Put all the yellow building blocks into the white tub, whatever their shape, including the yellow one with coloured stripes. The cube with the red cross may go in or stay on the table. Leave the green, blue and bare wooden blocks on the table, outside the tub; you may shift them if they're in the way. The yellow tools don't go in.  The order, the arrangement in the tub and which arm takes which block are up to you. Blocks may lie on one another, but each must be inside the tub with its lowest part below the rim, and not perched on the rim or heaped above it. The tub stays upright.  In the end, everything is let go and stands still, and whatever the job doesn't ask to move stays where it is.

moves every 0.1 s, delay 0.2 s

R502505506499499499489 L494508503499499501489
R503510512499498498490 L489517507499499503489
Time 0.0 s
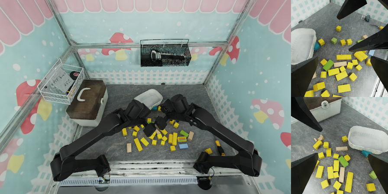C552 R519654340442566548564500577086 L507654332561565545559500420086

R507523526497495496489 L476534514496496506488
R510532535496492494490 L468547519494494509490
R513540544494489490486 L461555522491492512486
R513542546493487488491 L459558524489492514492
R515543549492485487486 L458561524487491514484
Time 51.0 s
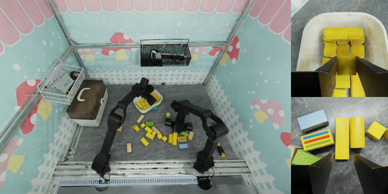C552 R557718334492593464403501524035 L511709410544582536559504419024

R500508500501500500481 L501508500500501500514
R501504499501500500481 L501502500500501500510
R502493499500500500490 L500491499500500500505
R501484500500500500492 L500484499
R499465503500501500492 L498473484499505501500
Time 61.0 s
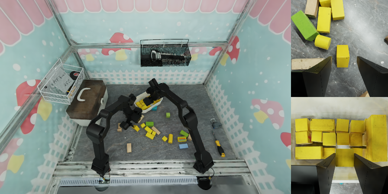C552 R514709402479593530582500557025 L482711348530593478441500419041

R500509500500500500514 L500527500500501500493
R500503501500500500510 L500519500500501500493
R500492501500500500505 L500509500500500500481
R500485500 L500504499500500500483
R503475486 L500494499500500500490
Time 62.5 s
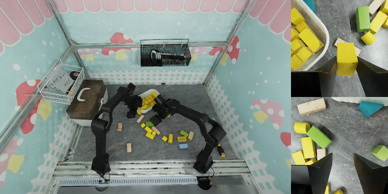C552 R527704354483597519576501565037 L486702374538593500497501400024

R515509442497498498500 L505498550500467498490
R511510461 L504501538500477499490
R506511478 L502502527500485500490
R502507492 L501502513500494500490
R500503497 L500502504
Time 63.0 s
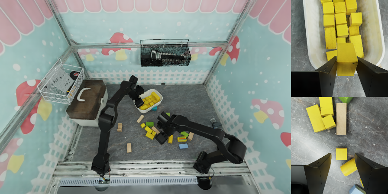C552 R534708328486598514574501568040 L488701397533592520550501413024

R500499501
hold
hold
hold
hold
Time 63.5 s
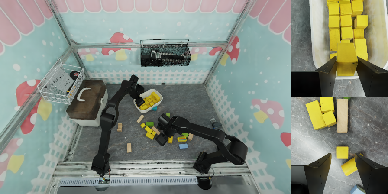C552 R534709327486598514574501568040 L488702399532592521552501415024

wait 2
L500502508500498500490
L501505516500496500490
R499509500500499500500 L501519515499495500490
R499520500 L500531510499494500490
R500530499 L500529505500496500509
R500533500 L500520502
R501527500500499500494 L500508501500500500514
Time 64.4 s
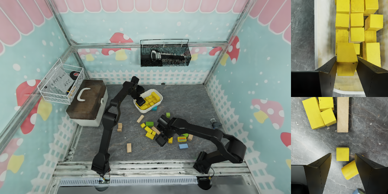C552 R534714327486598514573501568040 L488711404530593522558500418024

R500518500500499500494 L500502500500500500510
R500509500500500500480 L500492500500500500505
R501503500500500500484 L500486499
R501494500500500499491 L501471491501499499500
R501486499500500499492 L503462483
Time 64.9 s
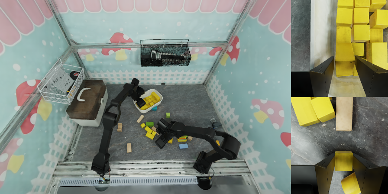C552 R534724327486598514573501569026 L488713404530593522558500419034

R497472512501500501493 L500471467501496499510
R494463524501501501493 L497485454500494498510
R498466546502502502490 L492496447501491498513
R503475559502503502490 L488501445502490498507
R506483568504504503490 L492504440502489497513
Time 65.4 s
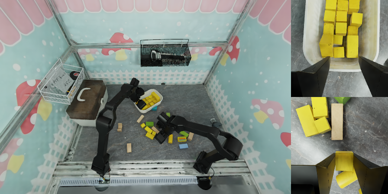C552 R533712335485598516574500568025 L488701389530592525563500422048

R505487567504503503504 L496507436502488496508
R494490566504503503500 L514507437502487496514
R482490565504504503490 L528507442503487497508
R465491557504504503490 L540506447503488497505
R455492551504504503490 L544507450502488497500
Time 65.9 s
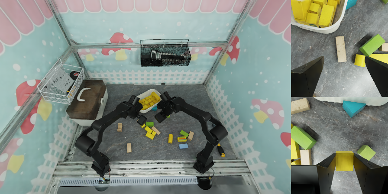C552 R532705368482596523577500563024 L490703359528589535577500437071

R453497543503503503504 L540507453502490497500
R457499539502503503500 L533509455501492498500
R472502528 L519511468501495499500
R484503518501501500490 L509512481
R493502508 L502508494
